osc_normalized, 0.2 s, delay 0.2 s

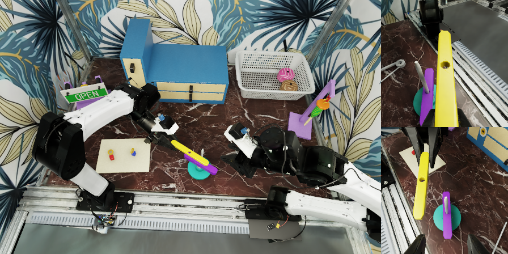R 107 -108 252, 39 69 -61, 87 -50 -1, 41. L 151 55 191, -45 -77 -44, -86 51 0, 18. Camera -173 6 848, 52 0 -86, 4 -100 2

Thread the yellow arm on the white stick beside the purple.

[0.000, 0.004, 0.047, 0.005, -0.009, -0.003, 0.06, 0.030, -0.055, -0.010, 0.005, 0.024, -0.009, 1.00]
